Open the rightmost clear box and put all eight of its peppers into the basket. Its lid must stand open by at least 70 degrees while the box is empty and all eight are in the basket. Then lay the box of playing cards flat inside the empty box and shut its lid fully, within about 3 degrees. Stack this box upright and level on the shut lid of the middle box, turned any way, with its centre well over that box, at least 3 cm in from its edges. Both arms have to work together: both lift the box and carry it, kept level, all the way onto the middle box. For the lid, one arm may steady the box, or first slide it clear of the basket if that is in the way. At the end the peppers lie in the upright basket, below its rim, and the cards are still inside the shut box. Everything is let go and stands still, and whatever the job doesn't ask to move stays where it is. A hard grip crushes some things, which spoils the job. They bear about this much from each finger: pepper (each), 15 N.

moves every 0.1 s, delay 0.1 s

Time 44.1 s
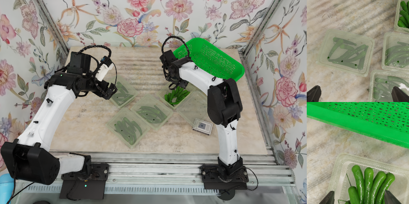C559 R537701400524587543587501450063 L453667368533580550583500445089

R502501499
hold
hold
R501505502496495500495
R502510503492489500495
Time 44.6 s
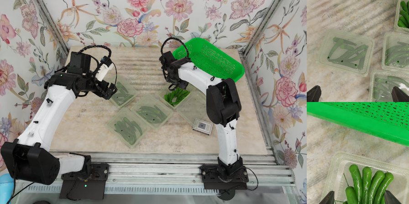C559 R537702400525587543587499450061 L453667368533580550583500445089

R501516504490485500495
R502521504488483500495
R503523502491487501495
R501522502494491502500
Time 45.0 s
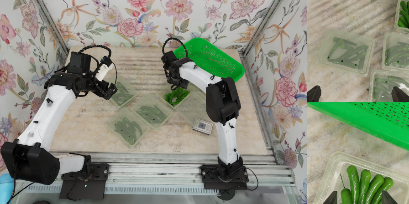C559 R538705401522590538591494460055 L453667368533580550583500445089

R501522501497494502500
R502525500498496502500
R503526500498497502500
R502524501498498502500
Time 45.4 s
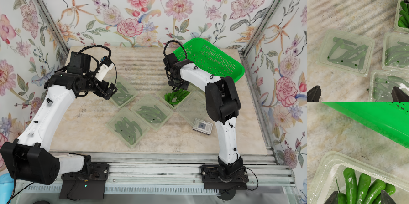C559 R540711400521591536593493464053 L453667368533580550583500445089

R500522503499498503500
R499521502499498503500
R499522501499498503500
R499522501499498502500
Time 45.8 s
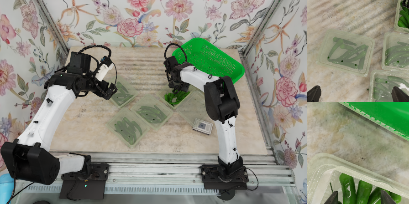C559 R540715401521591536593493464053 L453667368533580550583500445089

R499518501499498502500
R499513501499498502500
R497510500499498504495
R496510500499498505495
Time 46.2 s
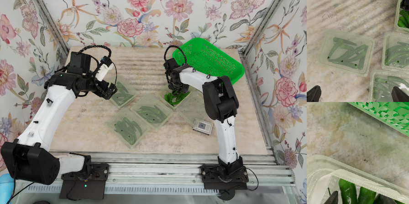C559 R540718401520591537593493465052 L453667368533580550583500445089

R494510500499498506495
R493510500499499507495
R495510499499499506495
R496510497498499505495
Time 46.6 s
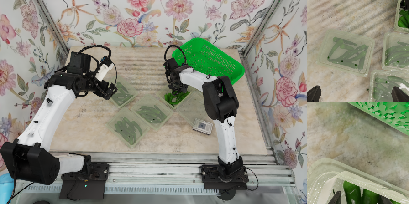C559 R538718403518590539594497465044 L453667368533580550583500445089

R498510496497499504495
R498510495497498504495
R498510495497498504495
R499510495496499504495
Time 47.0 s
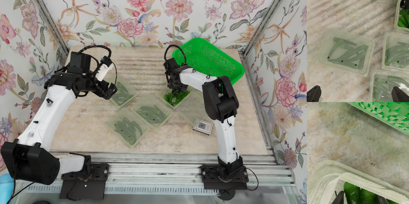C559 R538718403517590541594498465037 L453667368533580550583500445089

R500509493496499503495
R500508492495499502495
R501508491495499502495
R501508491495499502495
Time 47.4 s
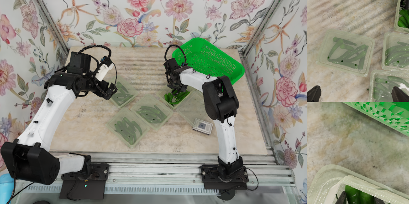C559 R538718404516589542594500465031 L453667368533580550583500445089

R501508491495499502495
R500508492495499502495
R500508492495499501495
R500508491495499501495
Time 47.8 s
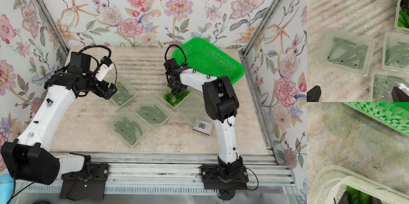C559 R538718404516589542594500465027 L453667368533580550583500445089

R501508492495499501508
R501508492495499501500
R500499490495499501500
R499490489495499501500
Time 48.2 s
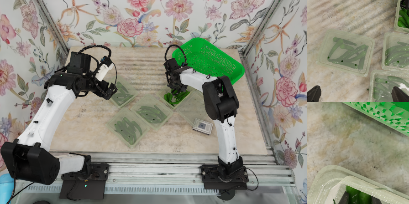C559 R538718404516589542594500465027 L453667368533580550583500445089

R499481488495499501500
R499473488495499501500
R499474490497499501500
R499475496
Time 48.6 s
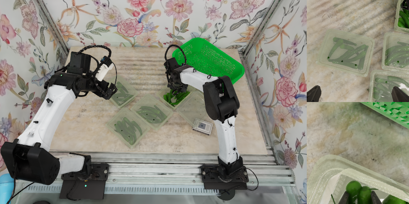C559 R538718400515593534594498466027 L453667368533580550583500445089

R498475503503500501500
R497474507505500501500
R497474508506500501500
R497475509507500501500
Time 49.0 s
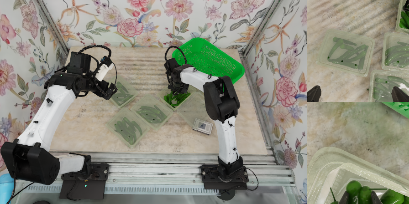C559 R538718398515594532594497466027 L453667368533580550583500445089

R498477509507500501500
R498483508505500500500
R500492506503500499500
R501500502
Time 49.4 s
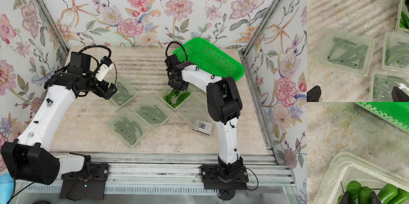C559 R537711401513592537594501466027 L453667368533580550583500445089

R502504499
R502504498
R501505498
R501505498
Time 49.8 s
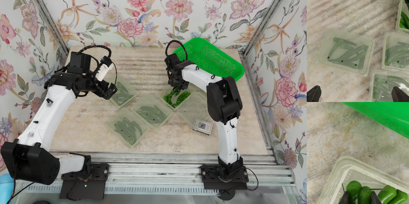C559 R537710401514591538594500466027 L453667368533580550583500445089

R501505498
R501505498
R501504498
R500505498
R501504498
R501504498
R501504499
R500503499
R499502500
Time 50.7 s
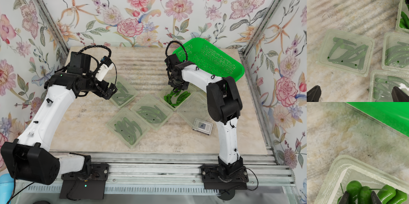C559 R537711401514592537594500466027 L453667368533580550583500445089

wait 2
R502489501500502500500
R503476501500504500500
R506462504500506501500
R509452506502507501500
R517451506501508501500
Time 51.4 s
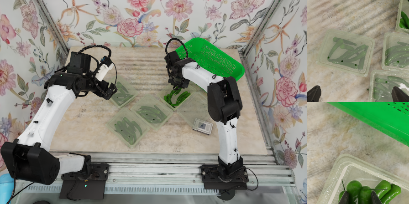C559 R537705401515592536594499465027 L453667368533580550583500445089

R526453505500509500500
R532454507500510500500
R535457507501509500500
R537464507500509500500
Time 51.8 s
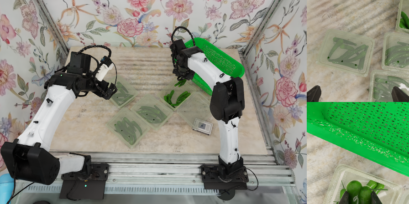C559 R544693405517592536591500458027 L453667368533580550583500445089

R539470507499508499500
R540473510500508500500
R541481511499507499500
R542492511497506499500
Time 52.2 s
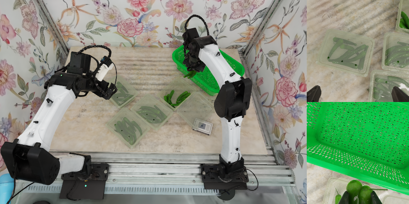C559 R556682408520591536586502449027 L453667368533580550583500445089

R542496512497505499500
R542500512498505500500
R541502513499505500500
R539506514500505501500
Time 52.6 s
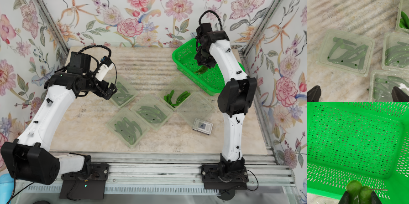C559 R571681412524591533582499443027 L453667368533580550583500445089

R537510516500504501500
R534516516500504502500
R533519518502504502500
R529523518503504502500
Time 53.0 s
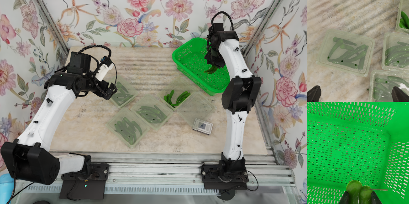C559 R584686415527592528578497437027 L453667368533580550583500445089

R527527518504505502500
R522534517503505502500
R519539517503505502500
R515541516503505502500
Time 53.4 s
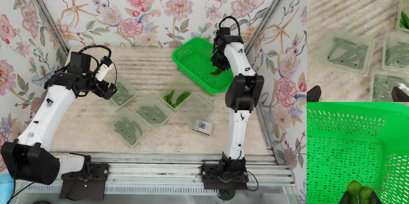C559 R594694418528592526574496433027 L453667368533580550583500445089

R511538515504505502500
R508528513505505502500
R505523512505505502500
R504518511505505502500
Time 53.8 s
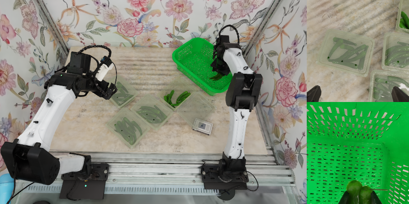C559 R597706419529593524572496430027 L453667368533580550583500445089

R504517510505505501500
R503515507504504501500
R503513506503504501500
R504511507503504501500
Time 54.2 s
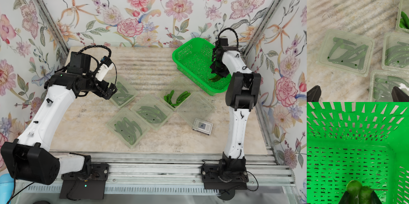C559 R598711420529592525570497429027 L453667368533580550583500445089

R504512506503504501500
R504512505503504501500
R504512504502504501500
R504511505502504501500
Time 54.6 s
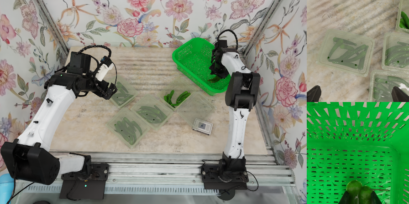C559 R598714420529592525569498428027 L453667368533580550583500445089

R504509505502504501500
R504506505503503501500
R503503504503503500500
R503502504503503500500
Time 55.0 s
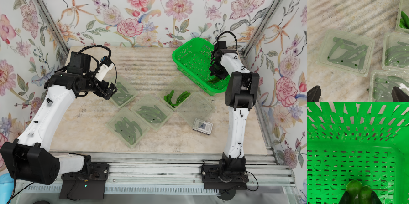C559 R598716421529592525569498427027 L453667368533580550583500445089

R503500504503503500500
R503499504503503500500
R503499503
R503500502
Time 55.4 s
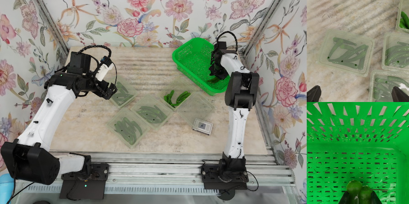C559 R598716421530592526568499427027 L453667368533580550583500445089

R502500501
hold
hold
hold
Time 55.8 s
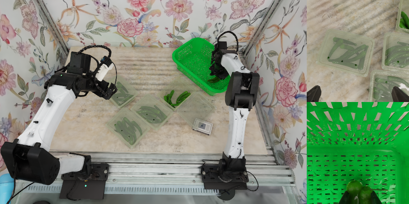C559 R599716422530592527567500425027 L453667368533580550583500445089

hold
R500501500499499500517
R500501500499499500517
R500501500499499500510
hold
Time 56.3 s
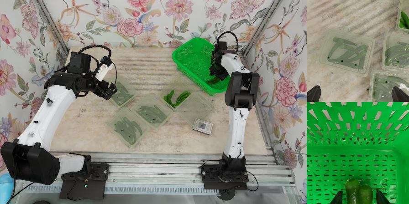C559 R599716422530592526567499425043 L453667368533580550583500445089

R500498500
R500497500
R500492501501500500500
R500486502503500500500
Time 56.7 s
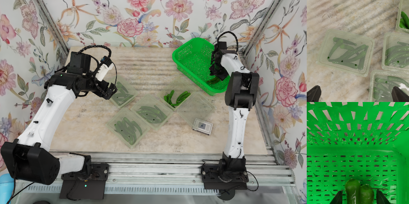C559 R599716422530592526567500425043 L453667368533580550583500445089

R500475503505500500500
R500464504508500500500
R493455500507500500500
R487446496507500500500
R479443491505501500500
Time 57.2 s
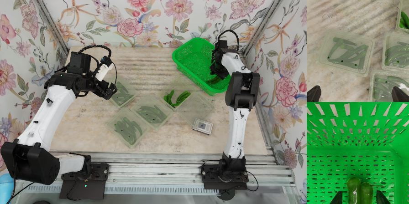C559 R599713422530591528567501425043 L453667368533580550583500445089

R473443488504501500500
R467446485503501500500
R466450480
R467454477502503501516
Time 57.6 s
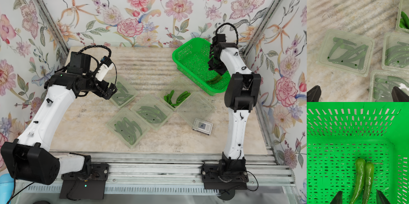C559 R591701419530591529567501426043 L453667368533580550583500445089

R467456476502504501516
R466460476502504500509
R464463475502504500500
R463468473502503500500
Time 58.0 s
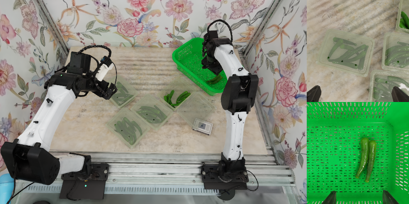C559 R579693413531591527566500425058 L453667368533580550583500445089

R463471472502504501500
R464476471503504501500
R464483470502504500500
R465491469501504500500
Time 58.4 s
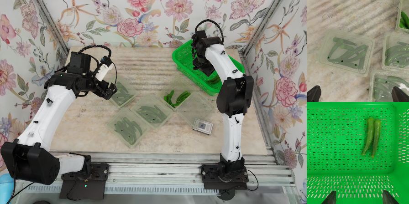C559 R568689408530591527566501425058 L453667368533580550583500445089

R465496471501505500500
R467501472501505500500
R469503473502505500500
R471505474502505500500
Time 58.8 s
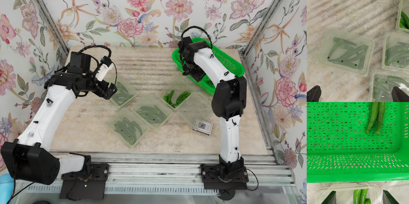C559 R554693400531592524565498424058 L453667368533580550583500445089

R475504478503504501500
R480499485504504501500
R485498489505504501500
R488496491505504501500
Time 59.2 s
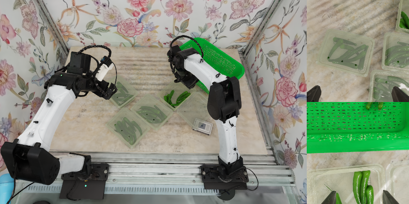C559 R547698395532592523564497423058 L453667368533580550583500445089

R489499490504503501500
R492496492503502501500
R493496493503501501500
R494496494503501501500
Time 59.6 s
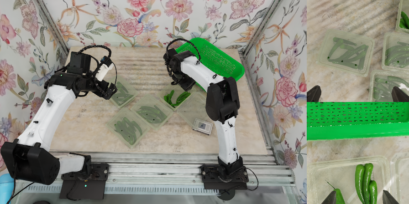C559 R544700393532592523563498422058 L453667368533580550583500445089

R493497492
R492497492
R492497492
R493497492
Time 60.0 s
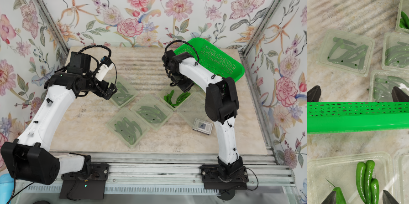C559 R542701392532592524562498422058 L453667368533580550583500445089

R496496493
R497494494
R498493495
R499493495
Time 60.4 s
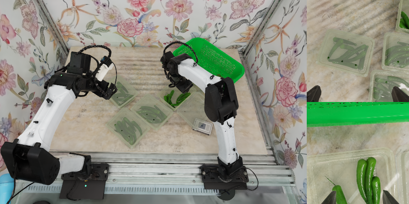C559 R541702392532592524562499422058 L453667368533580550583500445089

R499493495
R499493495
R499491496
R499490498
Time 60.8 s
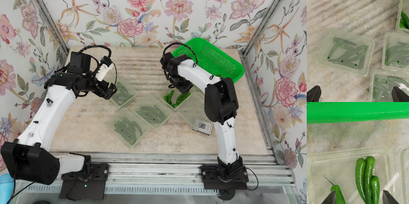C559 R541703391532592523562498422058 L453667368533580550583500445089

R500492500
R501497500
hold
R501502499
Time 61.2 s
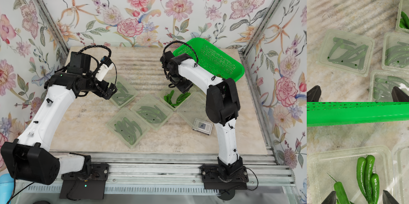C559 R541700391531591525562501421058 L453667368533580550583500445089

R501502499
R501502499
R500502500
hold
R500502500
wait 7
R505507503499504495495
R510512507498508491495
R514518509497511488495
R518522506496512486495
R518521500497509489495
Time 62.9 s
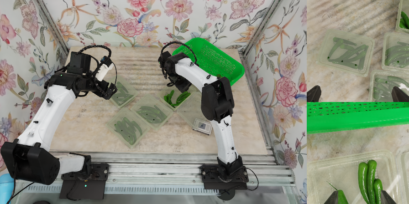C559 R542704394541589521556494417051 L453667368533580550583500445089

R518518497498506493495
R516516495500504496500
R515519496500503498500
R511517499
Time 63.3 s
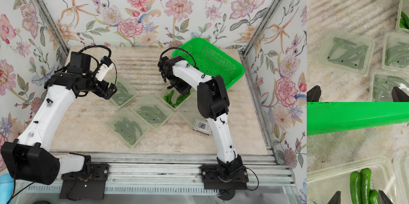C559 R546710392547587516552488416047 L453667368533580550583500445089

R506513503503502501500
R504510505504501501500
R503510505504501501500
R503512504503501501500
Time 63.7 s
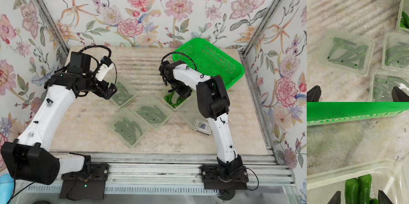C559 R547716391547587516552487415047 L453667368533580550583500445089

R503512504
R503509504
R503507503
R503506504503501501495
